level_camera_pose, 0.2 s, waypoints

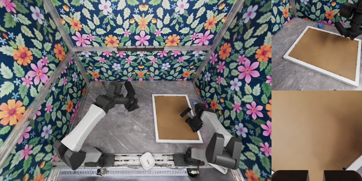R 427 840 278, -3 100 4, 80 0 60, 0. L -7 610 378, 82 49 31, 36 -2 -93, 58. Camera 903, -1 78 63, 100 1 0
R607710319497600504580500560000 L498652344582549531536498407058

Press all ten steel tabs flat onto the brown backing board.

R602710312500600507529493595000 L498652344581549531536499407058
